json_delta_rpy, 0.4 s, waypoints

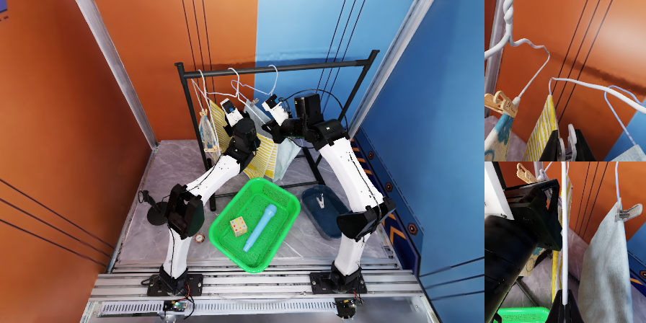R 432 -35 401, 59 66 -46, 77 -64 8, 3. L 511 104 418, 86 49 14, 41 -84 36, 17. Camera -129 54 877, 64 -1 -77, -1 -100 0

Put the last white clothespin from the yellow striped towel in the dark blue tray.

{"right": {"position": {"x": 1.3, "y": 0.0, "z": 0.8}, "rotation": {"roll": -0.3, "pitch": -0.6, "yaw": -0.6}, "grip": 0.00}, "left": {"position": {"x": -68.1, "y": -9.5, "z": -3.9}, "rotation": {"roll": -1.5, "pitch": -0.7, "yaw": 0.3}, "grip": 0.01}}
